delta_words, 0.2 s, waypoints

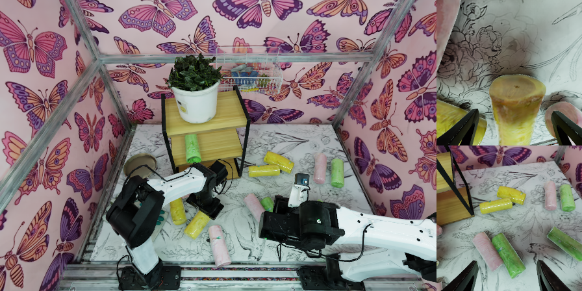R 215 618 299, 14 59 79, 98 0 -17, 66. L -60 816 352, -3 100 -3, 83 0 -56, 80. Camera 867, -1 77 64, 100 1 0

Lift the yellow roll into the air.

L right 5 down 14 away 5 tipaway 1 cw 1 tipright 1 open 1
